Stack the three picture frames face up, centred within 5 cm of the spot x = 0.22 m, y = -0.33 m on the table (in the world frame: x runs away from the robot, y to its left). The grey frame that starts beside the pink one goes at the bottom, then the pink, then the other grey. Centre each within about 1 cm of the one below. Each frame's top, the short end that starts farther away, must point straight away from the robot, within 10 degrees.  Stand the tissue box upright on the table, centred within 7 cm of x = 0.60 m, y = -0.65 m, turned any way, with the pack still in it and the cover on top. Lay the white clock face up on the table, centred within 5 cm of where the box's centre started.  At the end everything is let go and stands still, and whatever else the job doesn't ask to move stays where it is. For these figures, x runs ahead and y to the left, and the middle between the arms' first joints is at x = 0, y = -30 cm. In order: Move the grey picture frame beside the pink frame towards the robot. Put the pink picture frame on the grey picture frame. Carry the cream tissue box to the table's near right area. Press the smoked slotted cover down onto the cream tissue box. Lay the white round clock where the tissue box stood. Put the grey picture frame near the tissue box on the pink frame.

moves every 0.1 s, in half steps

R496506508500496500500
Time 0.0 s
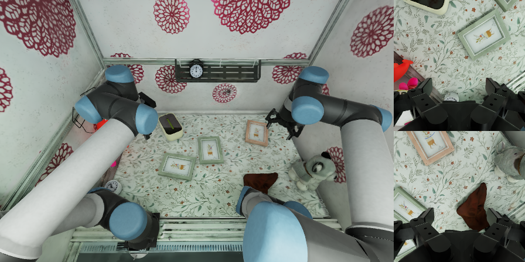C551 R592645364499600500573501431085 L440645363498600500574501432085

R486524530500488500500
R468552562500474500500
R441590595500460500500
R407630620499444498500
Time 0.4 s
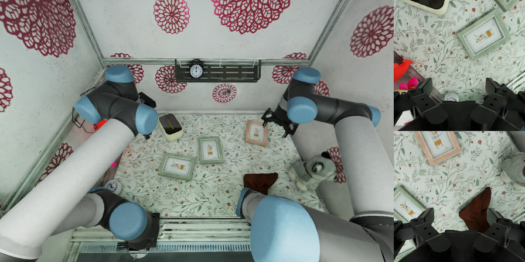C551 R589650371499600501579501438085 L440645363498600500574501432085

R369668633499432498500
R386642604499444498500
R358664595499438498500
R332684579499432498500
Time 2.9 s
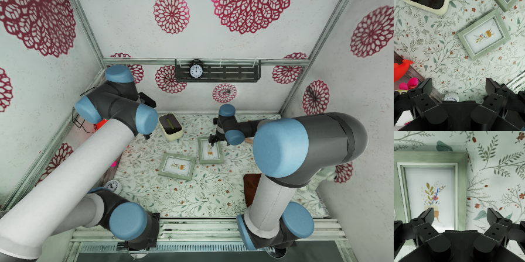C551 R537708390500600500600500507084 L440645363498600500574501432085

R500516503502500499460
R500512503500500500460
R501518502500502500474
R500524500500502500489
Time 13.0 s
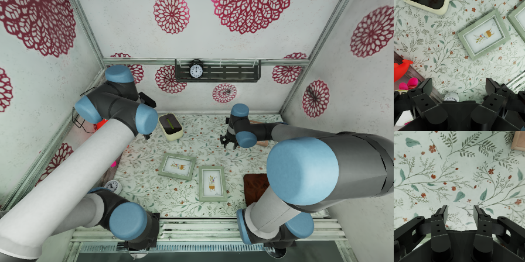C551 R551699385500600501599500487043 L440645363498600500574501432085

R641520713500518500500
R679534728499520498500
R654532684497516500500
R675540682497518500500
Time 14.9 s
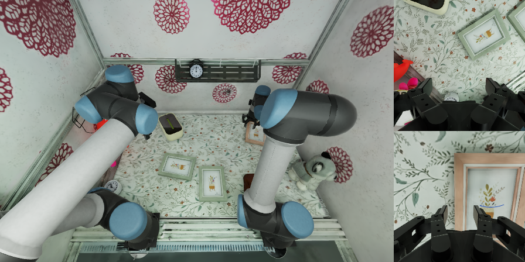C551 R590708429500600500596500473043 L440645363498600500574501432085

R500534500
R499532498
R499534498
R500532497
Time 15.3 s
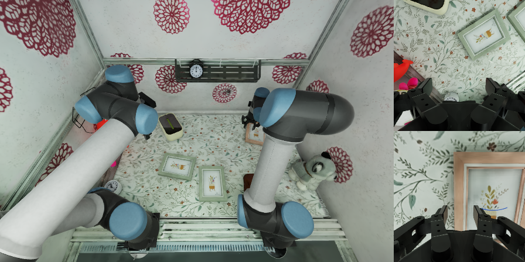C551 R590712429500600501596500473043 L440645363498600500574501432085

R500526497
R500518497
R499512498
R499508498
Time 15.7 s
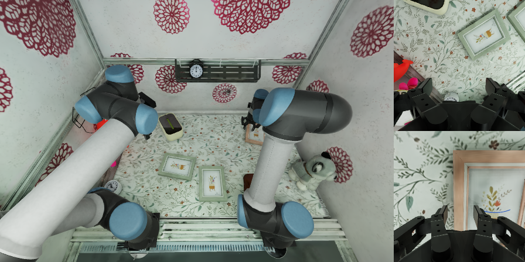C551 R590714429500600501596500473043 L440645363498600500574501432085

R499504498
R500502497
hold
R499500498500500500460
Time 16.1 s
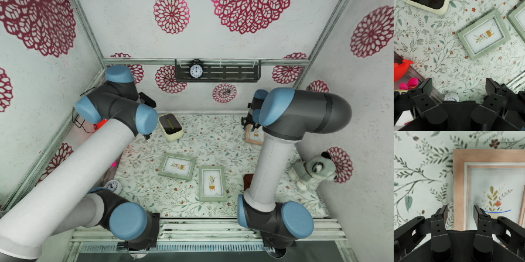C551 R590715429500600500596500473043 L440645363498600500574501432085

R499500498500500500460
R500500500500500500460
R500498500500500500460
R500498500500500500473
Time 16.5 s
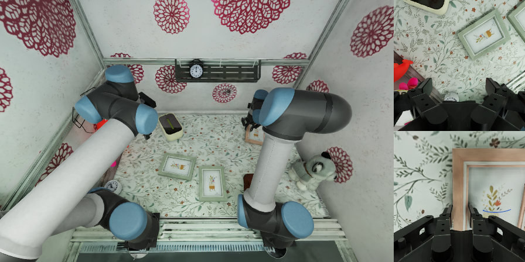C551 R590715429500600500596500473024 L440645363498600500574501432085

R500498500500500500476
R500498500500500500476
R500498500500500500476
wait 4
R501490502
R501482502
R500456503
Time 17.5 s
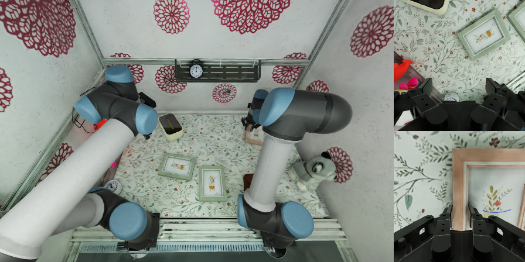C551 R590714429500600500596500473024 L440645363498600500574501432085

R500432503
R500438503
R500452503
R500470503
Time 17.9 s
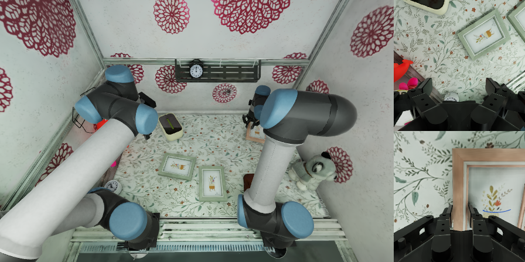C551 R590707429500600500596500473024 L440645363498600500574501432085

R500484503
R500492503
hold
hold
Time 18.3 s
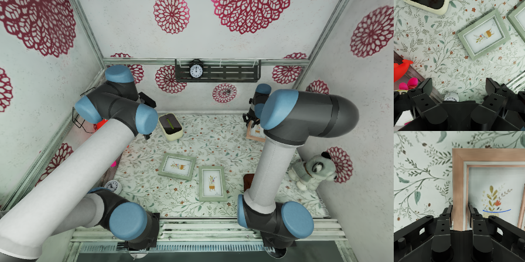C551 R590705429500600500596500473024 L440645363498600500574501432085

R500504500
R500506500
R500506500
R500506500
R499506498
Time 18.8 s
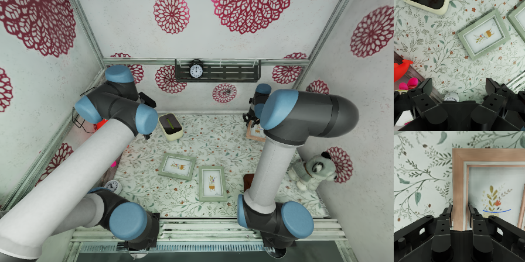C551 R590705429500600501596500473024 L440645363498600500574501432085

R500506497
R500504497
hold
hold
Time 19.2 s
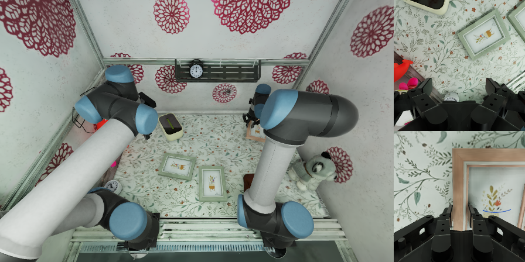C551 R590706429500600500596500473024 L440645363498600500574501432085

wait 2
R482498494
R432494473500496500490
R357490439500490500490
R278484393500486500490
R304484402500486500490
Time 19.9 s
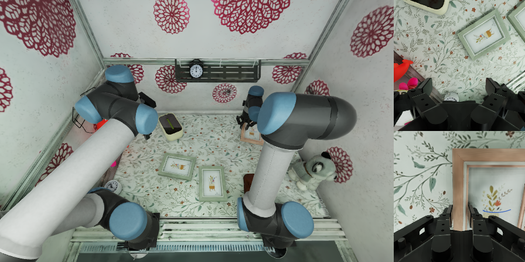C551 R579706425500600499597500475024 L440645363498600500574501432085

R258480357500484500490
R321484386502488499490
R282482332503484500490
R336486366503488500490
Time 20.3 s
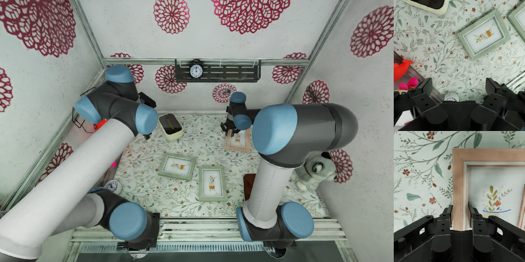C551 R550704407500600499598499482024 L440645363498600500574501432085

R302486306503482500490
R350490346503486500490
R329490286501482502490
R375492331501486502490
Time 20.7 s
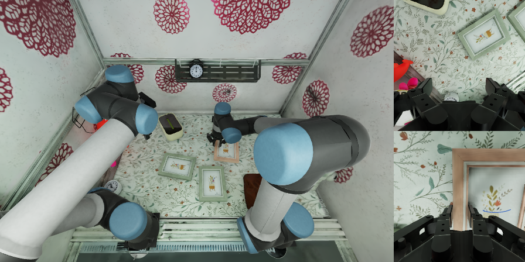C551 R529704386501600499599499488024 L440645363498600500574501432085

R365494282501484502490
R374498249501482502490
R403498293503486500490
R418502283503484500490
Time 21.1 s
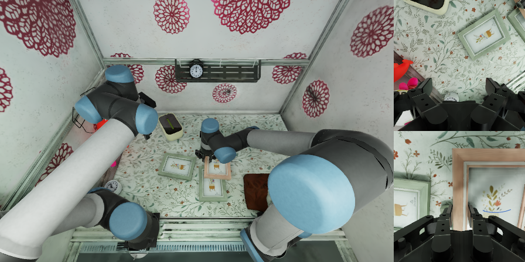C551 R514704359501600499600499495024 L440645363498600500574501432085

R440502304503486500490
R456502337501488502490
R471500386501492502490
R484498430
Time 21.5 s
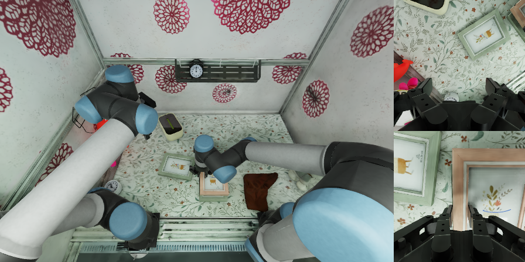C551 R509705339501600500600499500024 L440645363498600500574501432085

R491498464
R494496484
R496496493
R496496498
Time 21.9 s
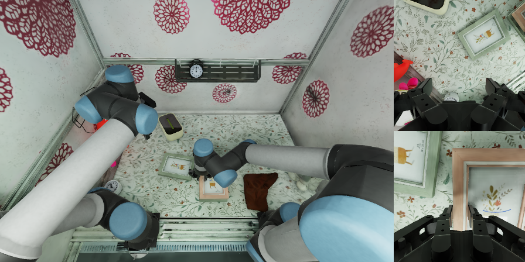C551 R508705336501600500600499501024 L440645363498600500574501432085

R497496500
R498496501
hold
hold
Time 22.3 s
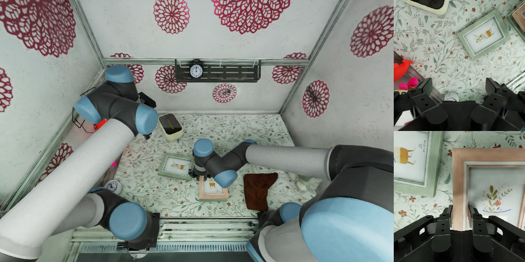C551 R508704336500600500600500501024 L440645363498600500574501432085

hold
R501512502
R501524502
R500530500
R500534500
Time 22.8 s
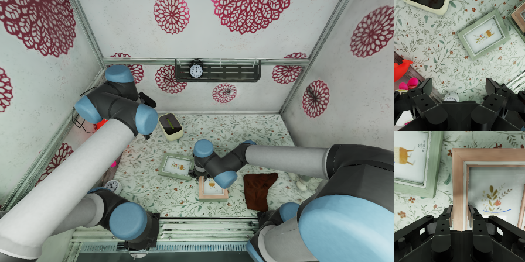C551 R507706336500600500600500501024 L440645363498600500574501432085

R500530500
R502524499
R502516499499500498519
R502512499499500498519
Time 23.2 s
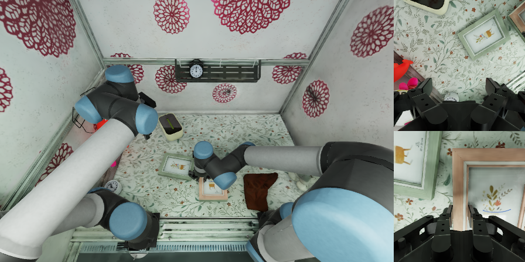C551 R507708336500600501600500501024 L440645363498600500574501432085

R502508499499500498519
R502506499499500498519
R502504499499500498511
hold
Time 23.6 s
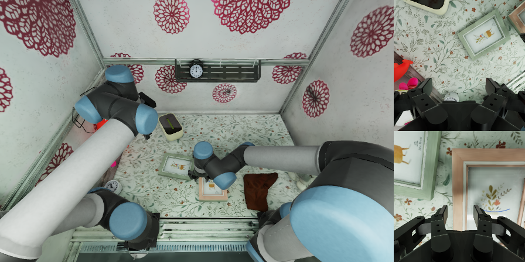C551 R508709336500600500600500501042 L440645363498600500574501432085

R500490500
R500476500
R500448500
R498422501
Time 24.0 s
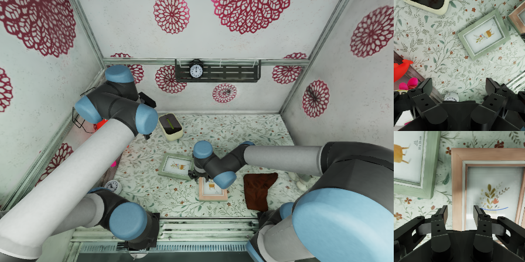C551 R508707335501600499600499501042 L440645363498600500574501432085

R498414501501500502485
R500414503501500502485
R500436503501500502485
R500456503
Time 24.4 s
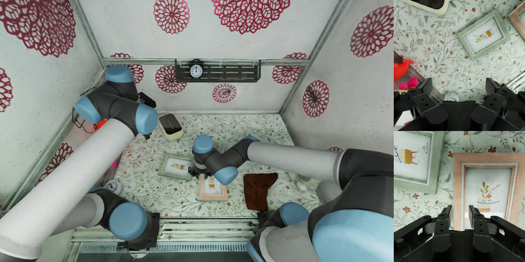C551 R508698335501600499600499501028 L440645363498600500574501432085

R498472501
R498482504
R498488504
R498492504
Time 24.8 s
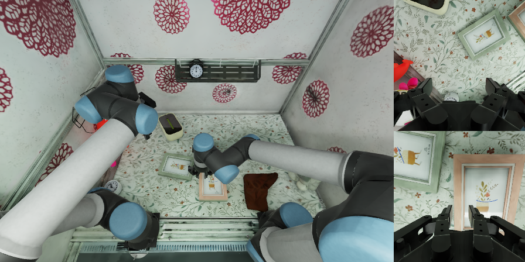C551 R508696335501600500600499501027 L440645363498600500574501432085

R498496501
hold
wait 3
L489514499500494500500
L455550493500478500500
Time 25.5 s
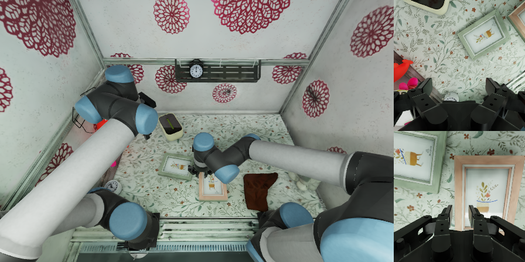C551 R507695336500600500600500501027 L440645363498600500574501432085

L407604478500454500500
L354664451502426499500
L312716413500402497500
L343680419500418497500
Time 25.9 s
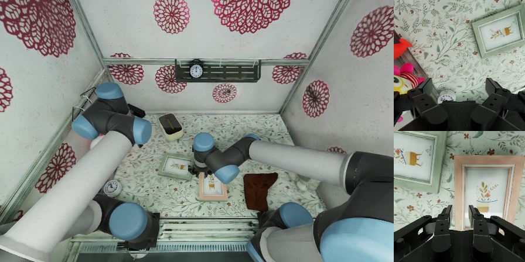C551 R508695336500600500600500501027 L428658361498600499586501449085

L336700381500408497500
L383646405502432499500
L379664372502422499500
L386670345502418499500
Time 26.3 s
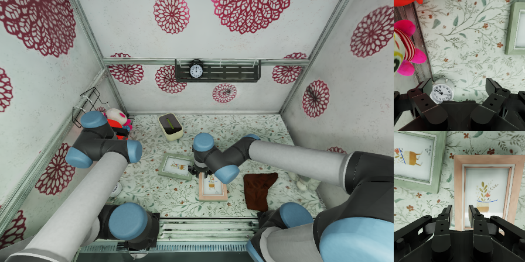C551 R508695336500600500600500501027 L410680349499600499598501482085

L412636370502434499500
L427630363502436499500
L450600388502450499500
L467570419500464500500
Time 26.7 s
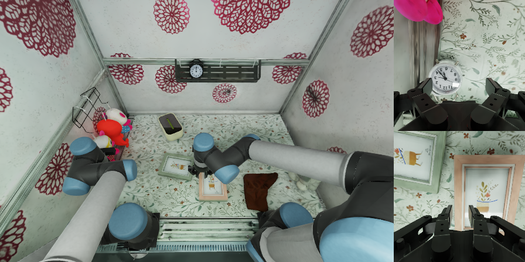C551 R508695336500600500600500501027 L398698331500600500599500513085

L481544448500478500500
L492524471500488500500
L496512485500494500500
L498506491
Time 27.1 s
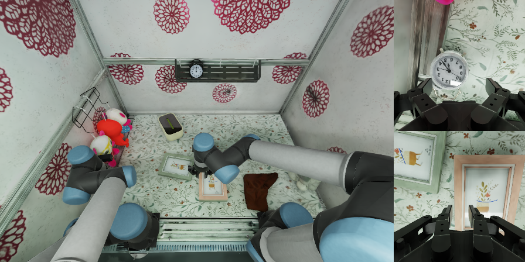C551 R508695336500600500600500501027 L396702327500600500598500520085

L499504496
hold
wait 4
R495496507
R485492523500498500500
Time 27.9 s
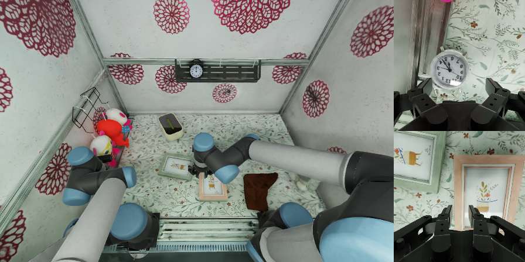C551 R508695336500600500600500501027 L396703326500600500598500520085

R466482546500494500500
R444474577500490500500
R421466609500484500500
R398460638500480500500
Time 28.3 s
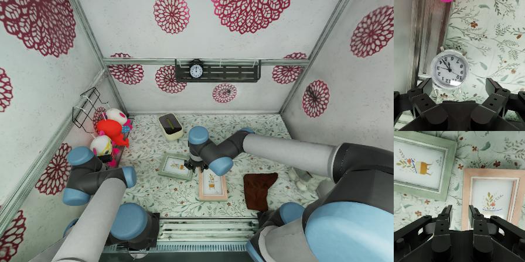C551 R502693344500600500600500504027 L396703326500600500598500520085

R380458666500476500500
R365460686500474500500
R353468703500472500500
R347476714500470500500
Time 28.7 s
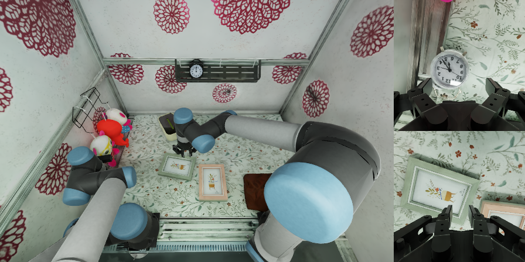C551 R486688365500600500599500515027 L396703326500600500598500520085

R383486666500476500500
R382496669500476500500
R384506670500474500500
R377516681500472500500
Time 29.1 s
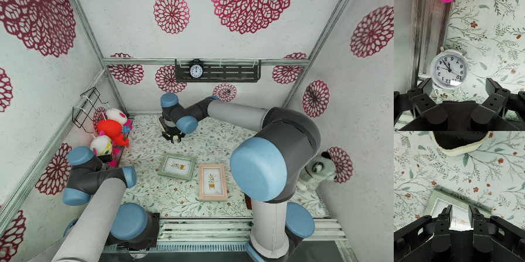C551 R470686386500600500597500526027 L396703326500600500598500520085

R375528688500470500500
R378538683500470500500
R389546671500472500500
R401550654500474500500
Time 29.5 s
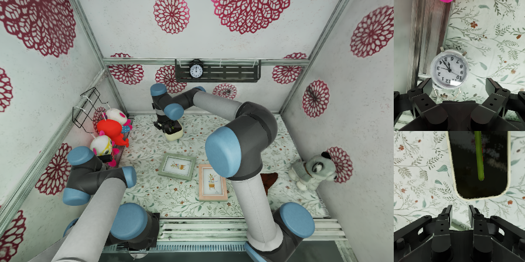C551 R455690407500600500593500537027 L396703326500600500598500520085

R417552633500476500500
R432550610500478500500
R447544587500482500500
R464534563500488500500
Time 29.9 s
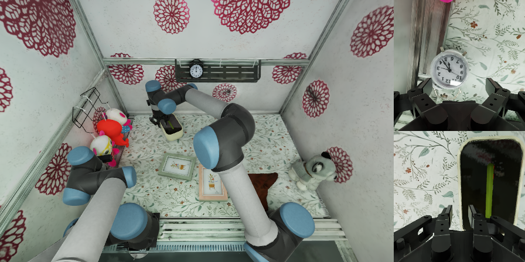C551 R446695421500600500589500546027 L396703326500600500598500520085

R479524541500492500500
R489514524
R496510514
R500506510
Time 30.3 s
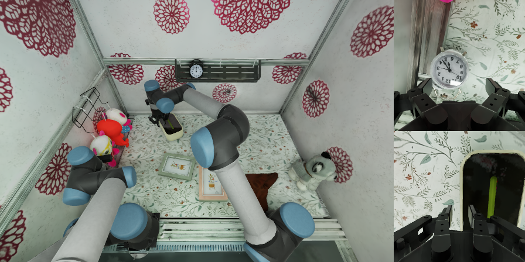C551 R444697424500600500588500548027 L396703326500600500598500520085

R502504506
R504504505
R503502503
R503502503
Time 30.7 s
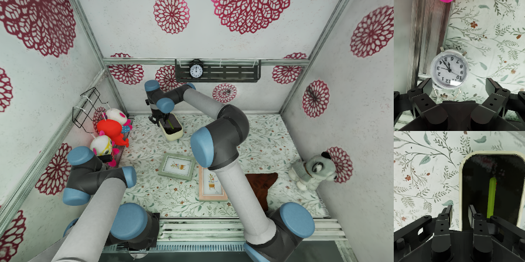C551 R444698425500600500588500548027 L396703326500600500598500520085

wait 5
R499502498
R499504498
R497504500
R496506498
R497508497
R497508497
R497508497
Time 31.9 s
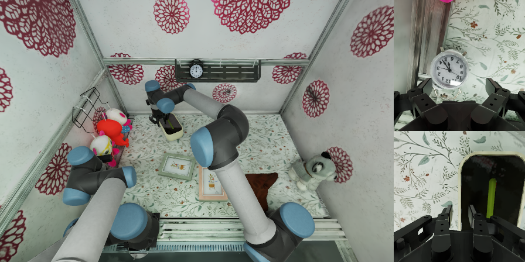C551 R444698425500600500588500548027 L396703326500600500598500520085

R497510497
R497510497
R497508497
R497510497
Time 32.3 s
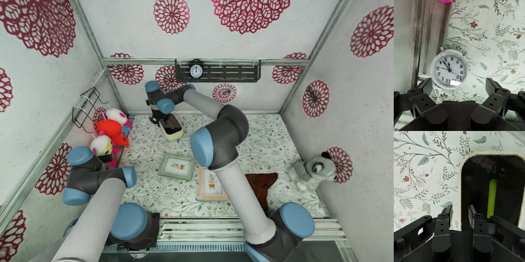C551 R444699426500600500588500548027 L396703326500600500598500520085

R497510497
R499510496
R499510496
R499508496
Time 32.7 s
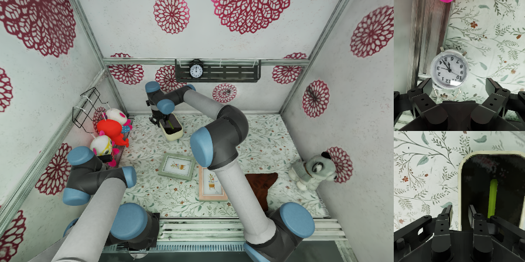C551 R444700426500600500588500548027 L396703326500600500598500520085

R497508497
R497508497
R497510497
R497510497
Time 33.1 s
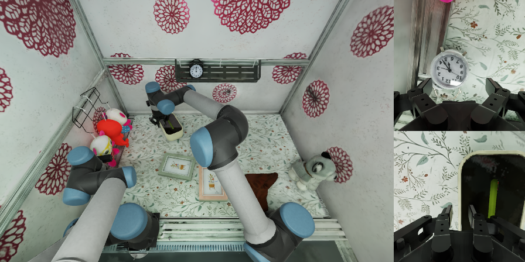C551 R444701426500600500588500548027 L396703326500600500598500520085

R499510496
R500500500
hold
R500498500
hold
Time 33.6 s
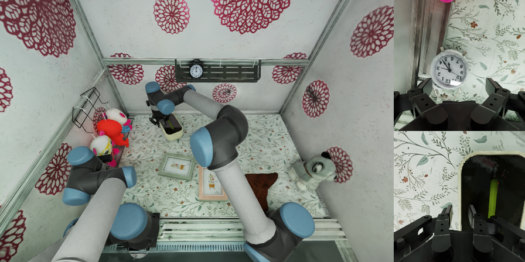C551 R444700426500600500588500548027 L396703326500600500598500520085

R500500500500500500473
R500500500500500500473
R500500500500500500473
R500500500500500500474
